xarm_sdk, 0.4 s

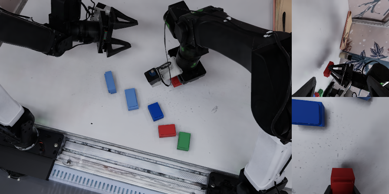R 282 -78 56, 4 3 -100, 78 62 5, 31. L 341 96 127, 38 -87 -30, 24 -22 94, 82. Camera -97 -71 720, 40 11 -91, 25 -97 -1
right.set_servo_cartesian([281.9, -77.9, 56.4, 177.2, -0.2, 128.3])
right.set_gripper_position(293)
left.set_servo_cartesian([341.0, 95.6, 127.2, 107.7, 7.3, 25.8])
left.set_gripper_position(780)

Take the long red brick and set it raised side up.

right.set_servo_cartesian([270.6, -88.0, 28.0, 181.0, -0.2, 128.8])
right.set_gripper_position(155)
left.set_gripper_position(781)
